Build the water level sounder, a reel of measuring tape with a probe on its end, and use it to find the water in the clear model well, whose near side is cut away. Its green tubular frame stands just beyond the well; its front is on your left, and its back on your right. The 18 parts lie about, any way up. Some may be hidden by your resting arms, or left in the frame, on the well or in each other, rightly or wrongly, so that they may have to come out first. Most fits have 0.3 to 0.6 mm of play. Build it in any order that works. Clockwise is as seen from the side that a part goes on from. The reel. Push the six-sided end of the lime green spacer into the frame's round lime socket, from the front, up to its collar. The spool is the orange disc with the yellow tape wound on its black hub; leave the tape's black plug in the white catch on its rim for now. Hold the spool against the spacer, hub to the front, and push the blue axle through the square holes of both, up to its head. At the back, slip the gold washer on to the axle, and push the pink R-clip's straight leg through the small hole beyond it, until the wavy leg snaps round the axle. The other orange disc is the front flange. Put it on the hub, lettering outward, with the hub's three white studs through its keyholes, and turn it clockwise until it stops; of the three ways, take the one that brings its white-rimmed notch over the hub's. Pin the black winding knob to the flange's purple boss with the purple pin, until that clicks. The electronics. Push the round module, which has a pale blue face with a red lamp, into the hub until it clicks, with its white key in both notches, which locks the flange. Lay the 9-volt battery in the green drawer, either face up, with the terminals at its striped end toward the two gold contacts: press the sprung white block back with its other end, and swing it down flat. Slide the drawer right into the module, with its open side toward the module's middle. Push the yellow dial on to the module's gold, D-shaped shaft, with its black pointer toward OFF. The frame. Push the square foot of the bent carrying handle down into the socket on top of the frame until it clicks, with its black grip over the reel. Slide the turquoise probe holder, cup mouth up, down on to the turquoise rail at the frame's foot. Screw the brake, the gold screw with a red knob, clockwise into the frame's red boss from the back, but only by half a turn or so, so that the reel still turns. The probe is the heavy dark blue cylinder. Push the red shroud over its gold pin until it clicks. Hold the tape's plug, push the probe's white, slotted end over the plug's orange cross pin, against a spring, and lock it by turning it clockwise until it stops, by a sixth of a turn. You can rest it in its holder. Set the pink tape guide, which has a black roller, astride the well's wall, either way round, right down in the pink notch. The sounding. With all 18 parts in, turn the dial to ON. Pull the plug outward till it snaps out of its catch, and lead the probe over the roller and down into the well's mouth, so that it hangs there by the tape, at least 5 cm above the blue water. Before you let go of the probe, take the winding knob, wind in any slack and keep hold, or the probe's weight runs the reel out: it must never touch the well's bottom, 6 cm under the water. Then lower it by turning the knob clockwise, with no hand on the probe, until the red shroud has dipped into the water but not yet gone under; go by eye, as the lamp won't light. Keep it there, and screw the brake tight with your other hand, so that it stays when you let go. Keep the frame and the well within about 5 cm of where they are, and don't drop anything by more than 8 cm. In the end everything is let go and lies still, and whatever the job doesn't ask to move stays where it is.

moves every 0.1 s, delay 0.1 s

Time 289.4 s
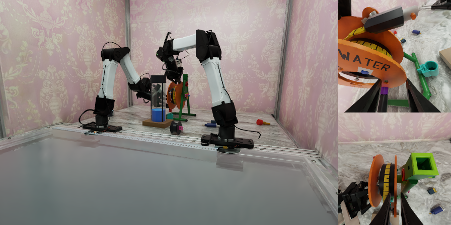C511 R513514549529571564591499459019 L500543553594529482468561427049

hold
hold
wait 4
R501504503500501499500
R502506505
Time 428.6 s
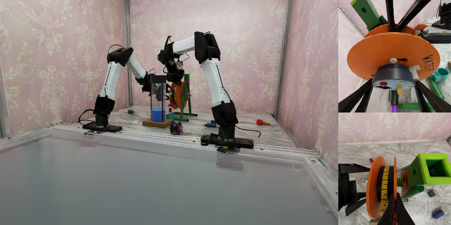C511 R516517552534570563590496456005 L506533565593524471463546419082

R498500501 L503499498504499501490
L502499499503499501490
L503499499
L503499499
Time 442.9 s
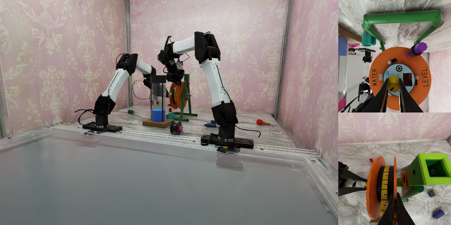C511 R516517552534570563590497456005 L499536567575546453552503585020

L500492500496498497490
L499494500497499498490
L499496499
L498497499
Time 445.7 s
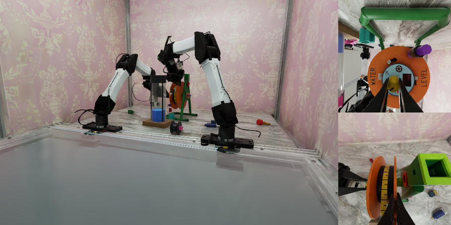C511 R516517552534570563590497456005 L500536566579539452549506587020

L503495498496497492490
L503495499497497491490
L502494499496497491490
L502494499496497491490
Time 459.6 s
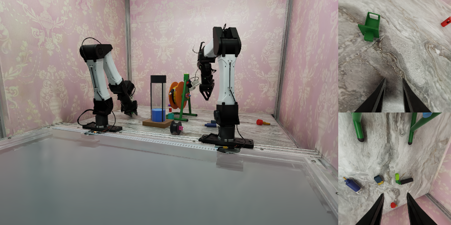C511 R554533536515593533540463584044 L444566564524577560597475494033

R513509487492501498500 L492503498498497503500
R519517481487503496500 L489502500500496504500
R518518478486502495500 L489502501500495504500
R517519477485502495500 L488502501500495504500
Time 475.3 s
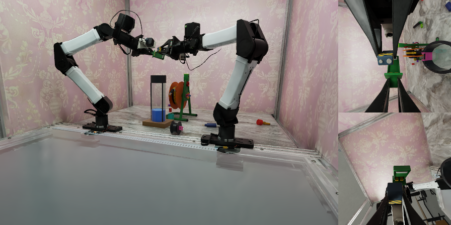C511 R487471515417505556484594469025 L477473520574531560482594472015

R493514504488498498490
R495513503490498499490
R497511502493499499490
R497509503494499499490
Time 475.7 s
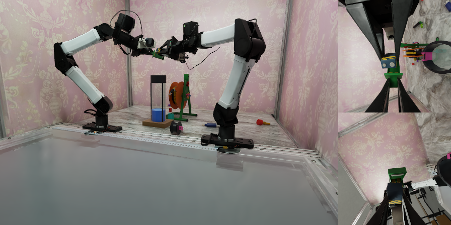C511 R486472516416510554486591462025 L477473520574531560482594472015

R497507503495500500490
R497506503496500500490
R498506503496500500490
R499504501
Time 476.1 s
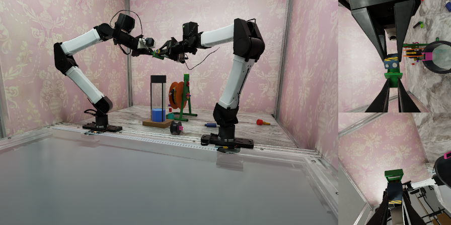C511 R485474516416512554487590459025 L477473520574531560482594472015

hold
hold
hold
hold
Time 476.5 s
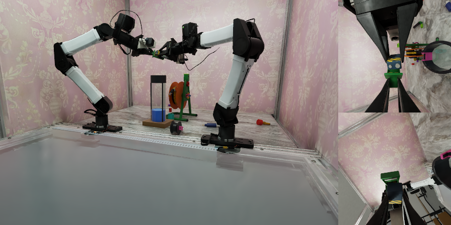C511 R485474517416513553487589457025 L477473520574531560482594472015

R500499501
R499500503
R499500505
R498501508 L501500499
R499498507502501500490 L501501499500501500490
R500494506504501501490 L501501499
R500497504507502502490 L502501498
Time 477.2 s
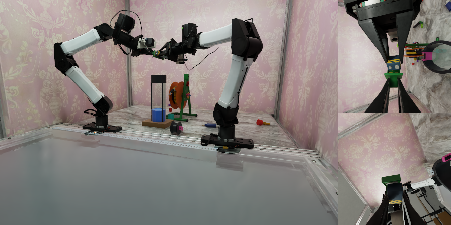C511 R485475518416514553487589456025 L477473520574531560483595472015

R500499504511503503490 L503501498
R499503505513504503490 L503501498
R499508503514505503490 L502500498
R501505502511504502490 L502500498
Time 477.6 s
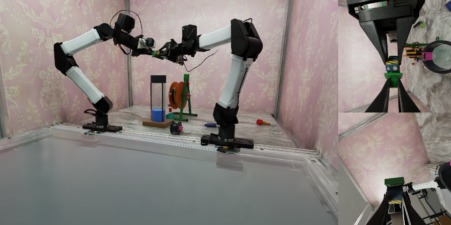C511 R484474519417507555484591463025 L477473520573531560483595472015

R502505501508504501490 L502500497
R502504501505503500490 L502499497
R502504501504503499490 L502499498
R502504501503503499490 L502499498
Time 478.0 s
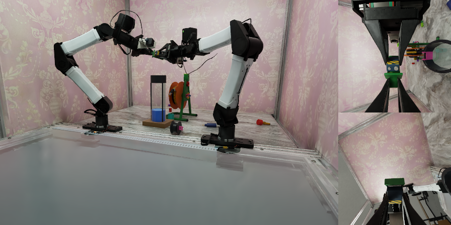C511 R484474520417503556481593468025 L477473520573531561482595473015

R502504501503503499490 L502499498
R502504501502503499490 L502499498
R502504501 L502499498
R502503501 L502499498
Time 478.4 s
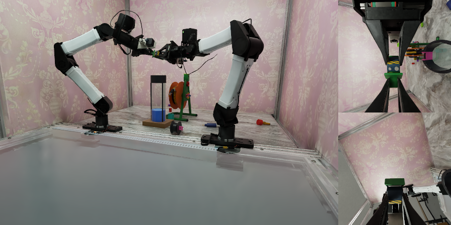C511 R484475520418501557481594471025 L477473520573531561482595473015

R502502501 L501499498
R501502501 L501498499
R500502501
R500502500
R500502501
R500502501
R500502500
R500502500
R500502500
R500502500
R500503502498504499490 L500499499499502499490
R501504504497508498490 L500499499
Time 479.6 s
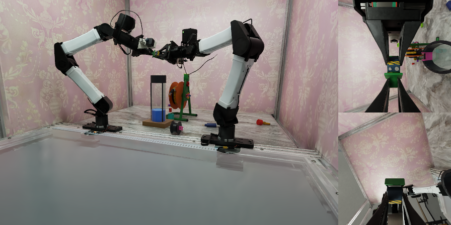C511 R484475519419501558481594472025 L477473520573531560482594472015

R503505507496512497490 L500498499
R504506509496514496490 L500498498
R504506510495515495490 L500498499
R505506511495515495490 L499497499
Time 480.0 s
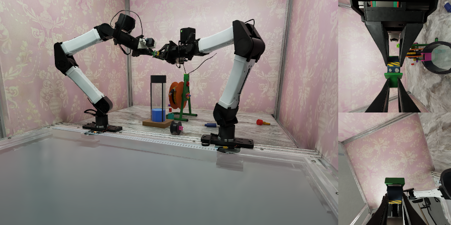C511 R484475520424503565480594472025 L477473519574532559482594472015

R505506511495515494490 L499497499
R505507511495515494490 L499497500
R505507511496512495490 L499497500
R505508511496509496490
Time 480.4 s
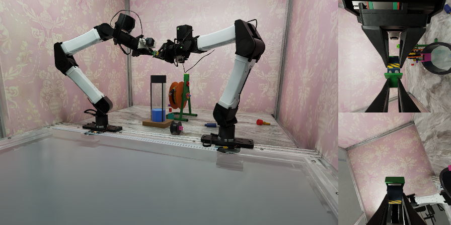C511 R484475520432507573480594472025 L477473519575532558482594472015

R504508511497506497490
R503508510497505497490
R503507510497504497490 L499499501
R503507510497504497490 L499499501
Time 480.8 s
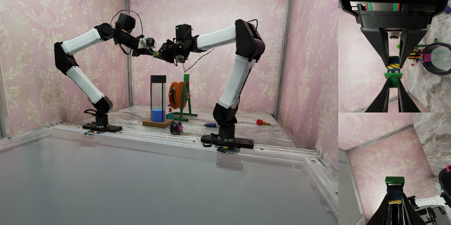C511 R484475520434508575480594472025 L478473519574532558481594472015

R503507509497504498490
R503507507498503498490
R503507506498503499490
R502506504
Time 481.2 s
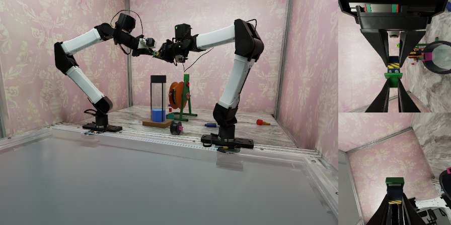C511 R484475521435510576481594472025 L477473520573532560481594472015

R502505503 L501499498
R502505503 L501499498
R502505503 L501499498
R502505503 L501499498
R502505502 L501499498
R502505502 L501499498
R502505502 L501499498
R502504502 L501499498
R502504502 L501499498
R502504502 L501499498
R502504502 L501499498
R504505503
R505506505 L501499499
R507506506498501500490 L500499499
R508507507 L500499499500500499490
R509508507
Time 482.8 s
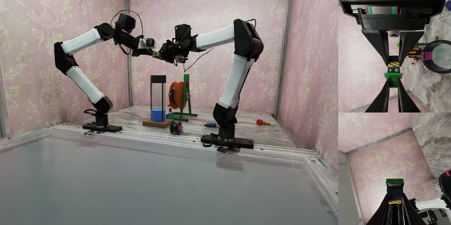C511 R485476522436510576481594471025 L477473520573532560481594472015

R509508506498503500490 L500499499
R509508506498504500490
R509508506498504499490
R509508506498504499490
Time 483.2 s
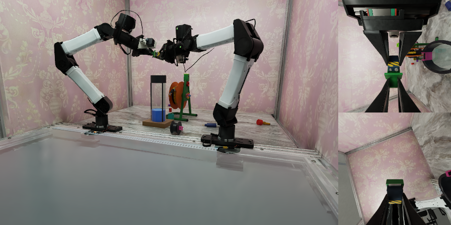C511 R485476522435510575481594471025 L477473520573532560481594472015

R509508505498504499490
R509508506498504499490
R509508506498504499490
R509508505498504499490
R509508505498504499490
R509508505498504499490
R509508506498504499490
R509508505498504499490
R509508505498504499490
R509508505498504499490
R509508505499504499490
R509508505498504499490
R507508506497507498490
R505508507496510497490 L498499500
R504508508495513496490 L498499500
R503508508495515496490 L498499500
R504508506495516495490 L499499500
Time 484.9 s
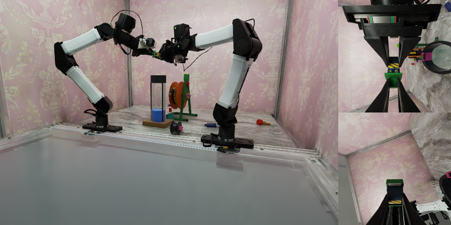C511 R485476523440512579480593470025 L477473520574532560481594472015

R504507505495516495490
R504507504495515495490 L500499499
R504508505495515495490
R504508504496512496490 L502501498
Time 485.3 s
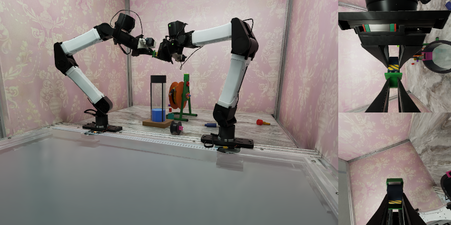C511 R484476524450517585481593470025 L477473520574532560482594472015

R502508503496509498490 L503501497500501500490
R501508502497506499490 L504502496
R500507502497504499490 L505502496
R500507502498503499490 L505502496
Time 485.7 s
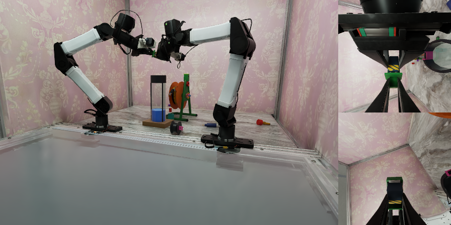C511 R484476524456519588480593470025 L477473520573532561482594472015

R500507502 L505502496
R500507502 L505502496
R500507502 L505502496
R500507502 L505502496
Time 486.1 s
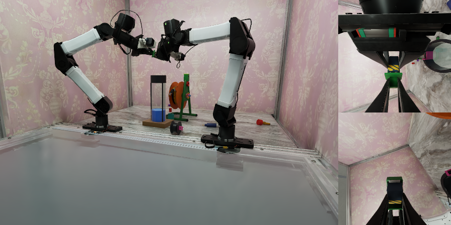C511 R484476524457519588480593470025 L476473520573532561482594472015

R500507502 L505502496
R500507502 L505502496
R500507502 L505502496
R500507502 L505502496
R500507502 L505502496
R500507502 L505502496
R500507502 L505502496
R500507502 L505502496
R500507502 L505502496
R500507502 L505502496
R500506502500497500490 L505502496
R500506503501493501490 L505502496
R500505503503489502490 L505503496
R500504503504486502490 L506503496
R500503502503489502490 L505502496499503500490
R499503501502493501490 L505502496499503500490
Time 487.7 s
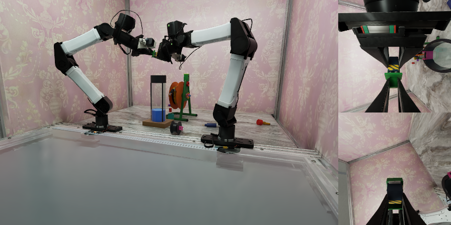C511 R484476525449516585480593470025 L476473520573532561482594472015

R500503501501497500490 L505502496499503500490
R500503501 L505502495499503500490
R500503501 L506502495499503500490
R500503501 L505502495499503500490
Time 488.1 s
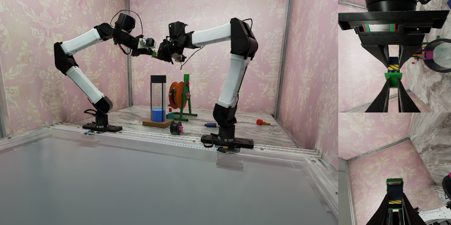C511 R484476525447516583480593470025 L476473520573532561482594472015

R500503501 L505502495499503500490
R500503501 L506502495499503500490
R500503501 L506502495499503500490
R500503501 L505502495499503500490
R500503501 L505502495499503500490
R500503501 L505502495499503500490
R500503501 L506502495499503500490
R500503501 L505502495499503500490
R500503501 L505502495499503500490
R500502500 L503501498499501500490
R499501500500500500490 L500500500500500500490
R499502500500500500514
R499502501500500500510
R499501501500500500508
R495496495501497501500 L497502506501496501490
R488489486502492503500 L493502514503491502490
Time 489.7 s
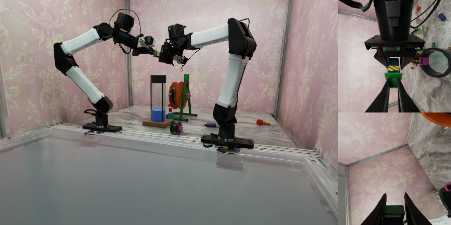C511 R487479529454519587481593470035 L479472516579532553481594471015

R489488486502492503500 L492502516503490502490
R490488487502492503500 L493502514503490502490
R491489488502493503500 L493502514503490502490
R493490490502494503500 L493502513503491502490
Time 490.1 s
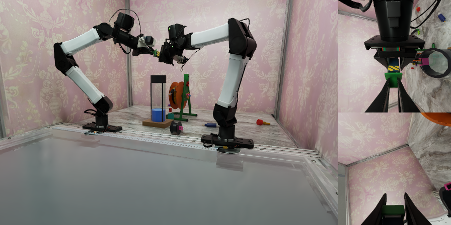C511 R486479528453518586481593470034 L479472516578532553482594471015

R497493492501496502500 L494502511502493502490
R501497493 L495502508502495502490
R504499495 L497503504501497501490
R506501495 L499502501
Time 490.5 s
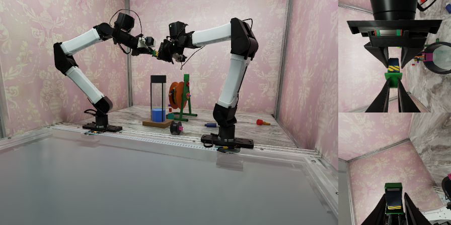C511 R484476525447516583480593470034 L477472520574531560483595472015

R508503496 L501503498
R508503497500503499500 L503505497
R507503500500503499500 L502505497
R506503502500503499500 L502505497
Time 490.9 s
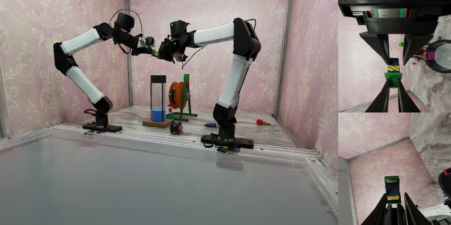C511 R485475522446515583480593470034 L476471520573530561484595473015

R505504503500503499500 L503505497
R505504504500503499500 L503504497
R505503504500503499500 L502503497
R505501504500503499500 L501502498
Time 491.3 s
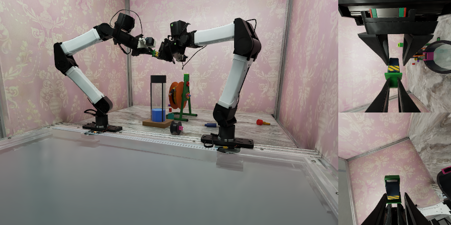C511 R485476522446516582481593469034 L477472520574531560483595472015

R505500503
R504500503
R502500502
hold
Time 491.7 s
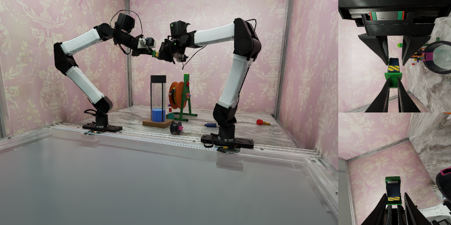C511 R485476522447516583481593469034 L477473520574531560483595472015

hold
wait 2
R500499497
R501499494
R502498493
